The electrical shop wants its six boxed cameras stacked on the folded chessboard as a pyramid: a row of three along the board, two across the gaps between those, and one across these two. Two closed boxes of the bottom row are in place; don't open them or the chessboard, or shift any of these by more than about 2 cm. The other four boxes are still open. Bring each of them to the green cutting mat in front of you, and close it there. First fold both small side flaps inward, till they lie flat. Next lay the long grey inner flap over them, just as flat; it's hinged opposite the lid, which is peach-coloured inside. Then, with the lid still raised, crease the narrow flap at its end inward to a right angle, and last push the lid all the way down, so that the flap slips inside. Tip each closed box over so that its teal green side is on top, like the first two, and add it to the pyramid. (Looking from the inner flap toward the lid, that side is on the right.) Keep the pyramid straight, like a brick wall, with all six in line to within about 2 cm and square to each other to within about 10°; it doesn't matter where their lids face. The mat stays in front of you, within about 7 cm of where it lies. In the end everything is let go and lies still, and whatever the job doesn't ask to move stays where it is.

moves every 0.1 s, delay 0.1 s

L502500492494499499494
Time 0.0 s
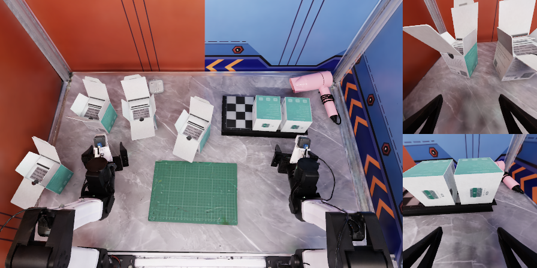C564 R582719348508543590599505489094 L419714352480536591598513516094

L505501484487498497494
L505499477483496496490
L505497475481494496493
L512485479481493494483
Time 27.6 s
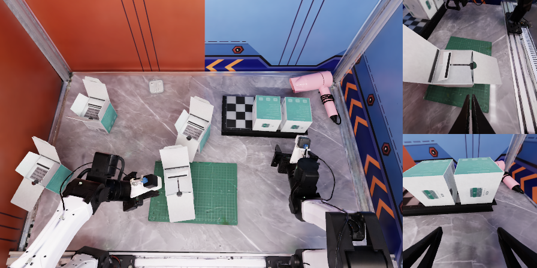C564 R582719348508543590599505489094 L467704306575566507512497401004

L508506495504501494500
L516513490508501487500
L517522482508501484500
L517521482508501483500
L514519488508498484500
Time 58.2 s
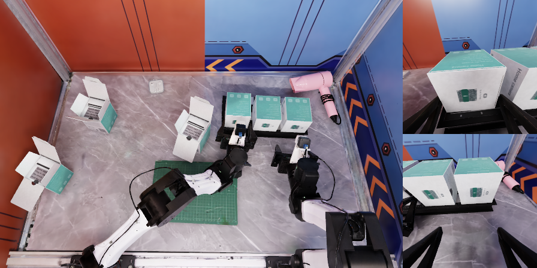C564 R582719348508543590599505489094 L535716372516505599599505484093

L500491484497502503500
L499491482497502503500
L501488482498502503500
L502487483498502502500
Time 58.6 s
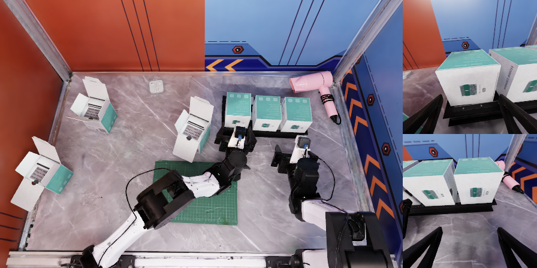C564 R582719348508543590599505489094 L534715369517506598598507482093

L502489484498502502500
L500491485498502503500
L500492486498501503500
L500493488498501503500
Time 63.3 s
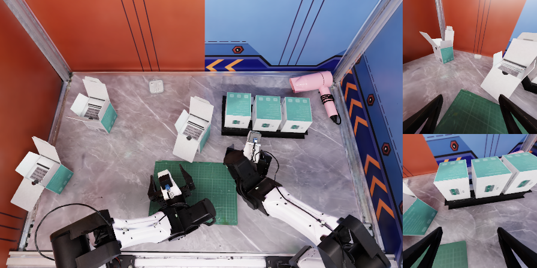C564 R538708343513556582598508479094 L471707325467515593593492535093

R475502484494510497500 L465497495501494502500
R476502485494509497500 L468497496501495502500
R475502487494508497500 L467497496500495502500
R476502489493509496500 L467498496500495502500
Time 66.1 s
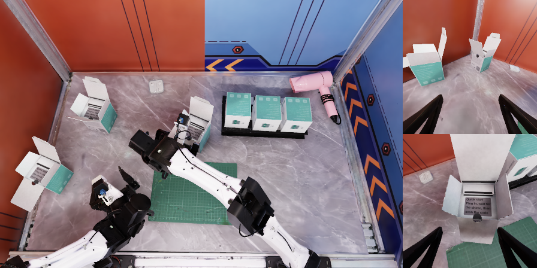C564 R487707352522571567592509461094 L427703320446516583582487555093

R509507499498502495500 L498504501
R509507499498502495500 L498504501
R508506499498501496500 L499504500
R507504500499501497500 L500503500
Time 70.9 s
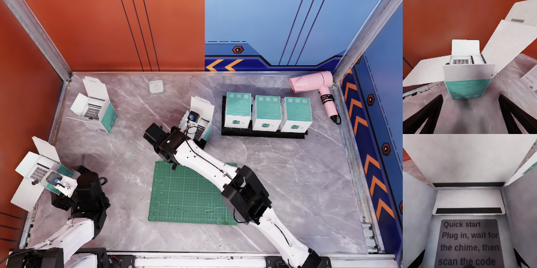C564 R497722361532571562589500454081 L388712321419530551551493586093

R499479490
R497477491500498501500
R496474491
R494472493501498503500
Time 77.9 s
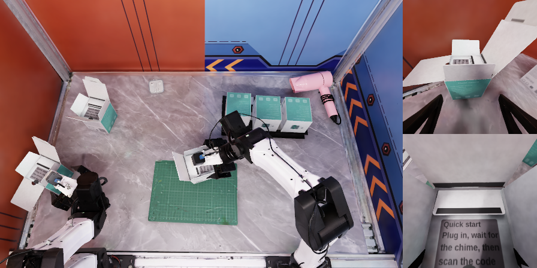C564 R504710333439578490467486593081 L388712321419530551551493586093

R492487473492479512500
R492491469490485512500
R492493467488490511500
R490494468488493511500
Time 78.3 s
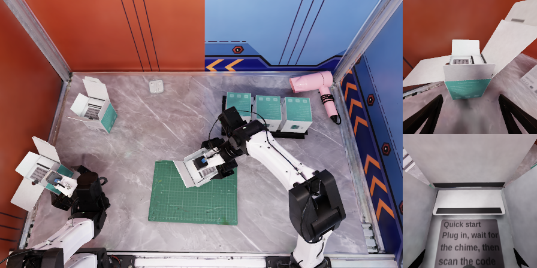C564 R504711331442579482454486588081 L388712321419530551551493586093

R490495469487495511500
R489496468487495511500
R488493469488495511500
R487492470488495511500
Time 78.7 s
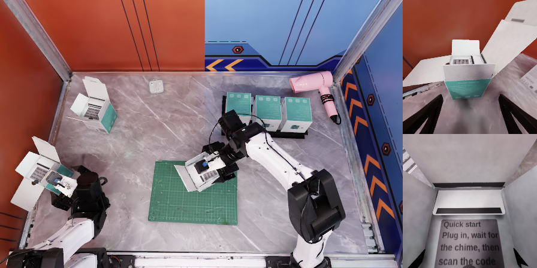C564 R505714328444580479453490588081 L388712321419530551551493586093

R487490473489496512500
R488488476490496512500
R488487478490496512500
R488485479490497512500
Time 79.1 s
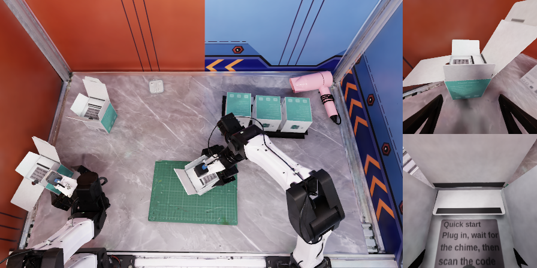C564 R505715327444580478452491587081 L388712321419530551551493586093

R488485479490497512500
R488485479490497512500
R488485480491497512500
R488485483492497512500
R490484487493498511500
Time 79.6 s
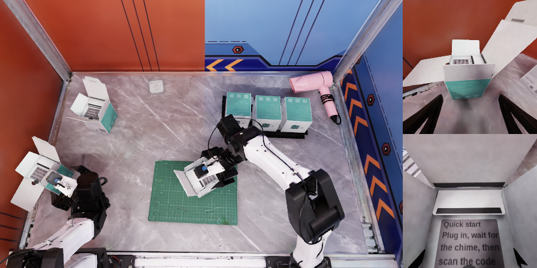C564 R504715324442577474451493587081 L388712321419530551551493586093

R491484491495498509500
R493486493496499508500
R495489495498499506500
R496491497499499504500
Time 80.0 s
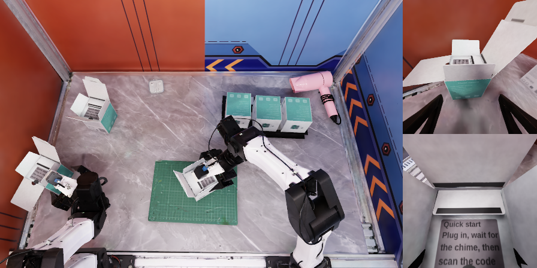C564 R502712322438573470451493587081 L388712321419530551551493586093

R498496499
hold
hold
R500501502
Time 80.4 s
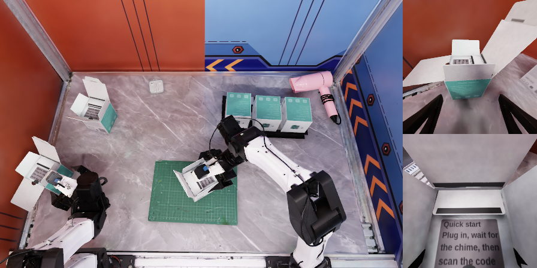C564 R501711321436571469450493587081 L388712321419530551551493586093

R500501502
R500501502
R500501502
R500501502
R500501502
R499501502
R500501502
R500502501
R500503501
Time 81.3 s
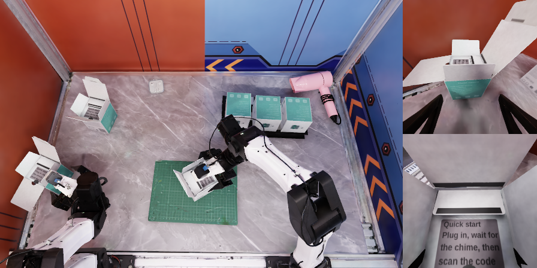C564 R501710322436571470450492587081 L388712321419530551551493586093

R500503500
R499515502497500498500
R498528505494500496500
R498531504493500496500
R499527502494500496500
R500515500497500498500
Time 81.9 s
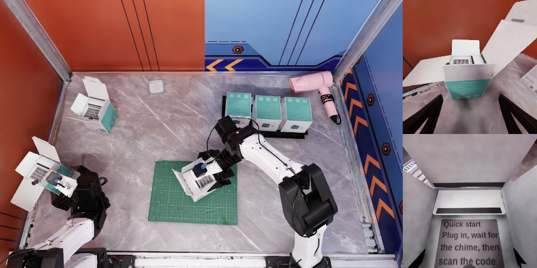C564 R501718323439571465450500587081 L388712321419530551551493586093

R500507501
R501507499499500499514
R502509497498500498513
R509503501499503499509
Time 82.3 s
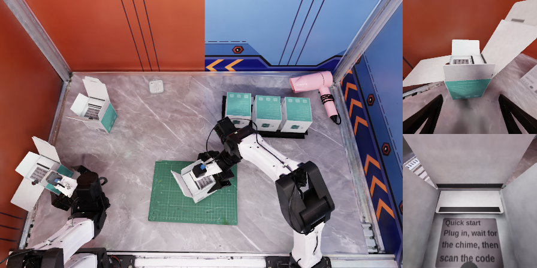C564 R501719322439571465450501587093 L388712321419530551551493586093

R516498506500505499500
R522493509502507500500
R526489510503508500500
R527481509506508501500
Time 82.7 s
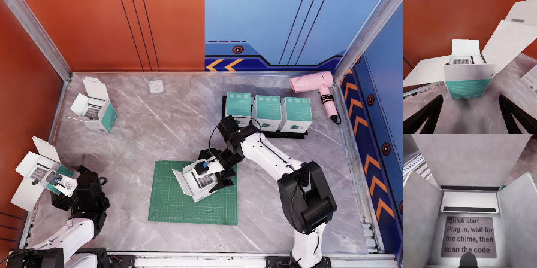C564 R504716325436570468455499589093 L388712321419530551551493586093

R524476507507508501500
R526475503504510500500
R528476501501512498500
R522483497495513495495
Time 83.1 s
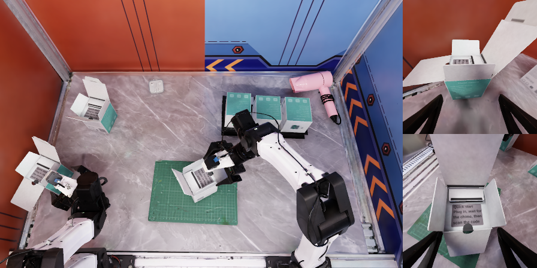C564 R510705328431570480462489592093 L388712321419530551551493586093

R516490492490513492495
R512495490487513490490
R511494492487514489492
R509485500490518489484
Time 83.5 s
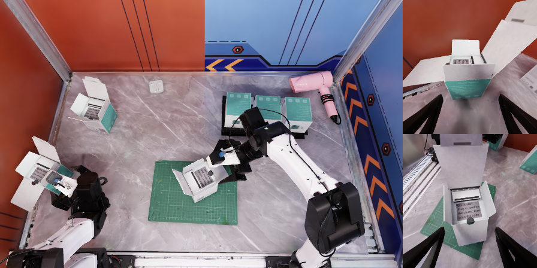C564 R513701327431570481472499596082 L388712321419530551551493586093

R507478506493521490488
R503483506496525490486
R501491504498528491492
R500500500498529490489
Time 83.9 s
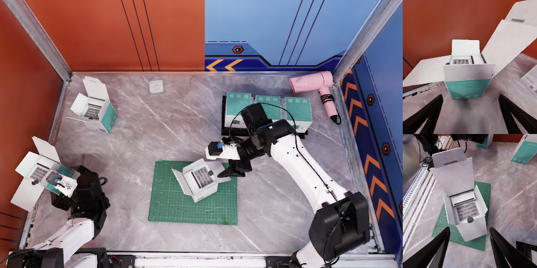C564 R513693327432572489490505599064 L388712321419530551551493586093

R501507499497531490493
R502510502497532490489
R503510502498532490492
R503509503499533490489
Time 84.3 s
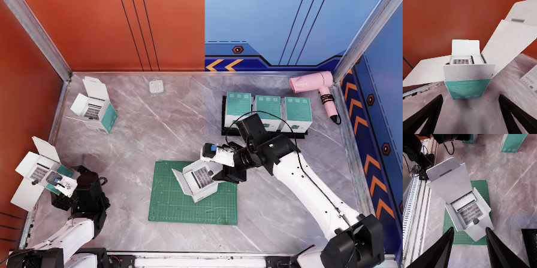C564 R511693322436577501514510599050 L388712321419530551551493586093

R503508504500533491492
R504507504500533491489
R505507505500534491493
R506507505501534491489
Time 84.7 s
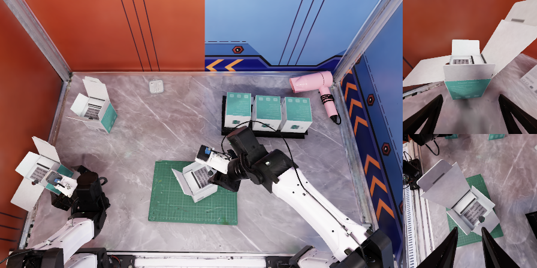C564 R510693319444582512537512592037 L388712321419530551551493586093

R506507504501534492492
R507506504502534492489
R507505504502534492493
R508504504502534492489
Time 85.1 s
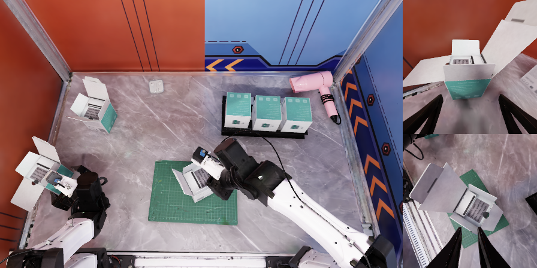C564 R508694315454586522559511580024 L388712321419530551551493586093

R509503503502534492492
R508500504503534492489
R507499505504533492493
R504501507504526493493
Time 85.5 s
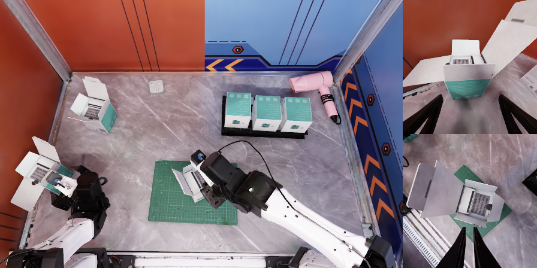C564 R507693310464589530576509564010 L388712321419530551551493586093

R504504509504520494500
R503504510505515495500
R501502510505511496500
R499501509506509496500
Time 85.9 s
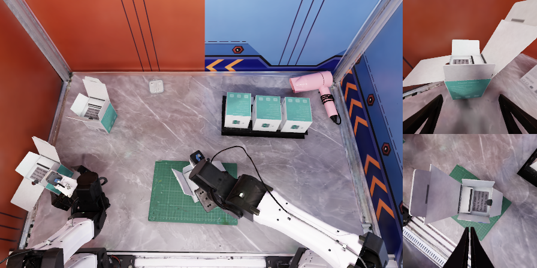C564 R506693308471590532583508555004 L388712321419530551551493586093

R498501509506508496500
R499502510506507496500
R502502511506506496500
R504503513506506497500
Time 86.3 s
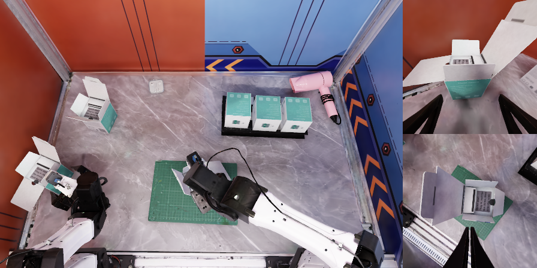C564 R504693308472590532584507553004 L388712321419530551551493586093

R505503513506506497500
R504502513506505497500
R504502513506505497500
R503502511505505497500
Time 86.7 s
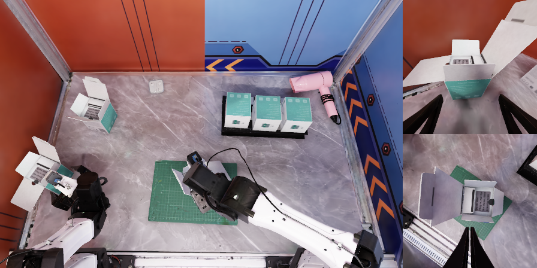C564 R505693308473590534585506552004 L388712321419530551551493586093

R502502510505504498500
R501500507504503499500
R500499504
hold
